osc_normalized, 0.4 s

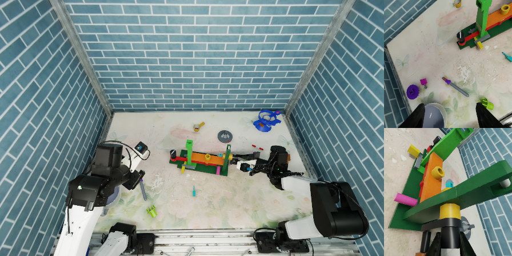R 328 -162 127, 52 78 -34, 67 -13 73, 22. L 205 261 276, 63 -16 -76, -53 -81 -27, 64. Camera -126 62 903, 64 -1 -77, -1 -100 1

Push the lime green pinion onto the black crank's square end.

[0.000, 0.000, 0.000, 0.000, 0.000, 0.000, 0.82, -0.108, -0.268, -0.050, 0.238, 0.181, -0.771, -0.36]
